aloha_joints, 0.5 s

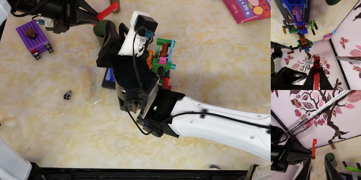R joints 61 99 65 37 48 29, 336 64 301, 97 24 4, 22 -84 -50, 31. L joints -8 104 107 -65 48 -103, 391 125 276, 21 -77 -60, 95 3 30, 11. Camera -2 12 712, 41 1 -91, 1 -100 -1
[-0.137, 1.819, 1.862, -1.139, 0.843, -1.800, 0.12, 1.072, 1.722, 1.133, 0.639, 0.840, 0.498, 0.33]

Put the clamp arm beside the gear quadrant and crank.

[-0.147, 1.817, 1.864, -1.130, 0.883, -1.832, 0.00, 1.091, 1.755, 1.189, 0.682, 0.903, 0.515, 0.34]
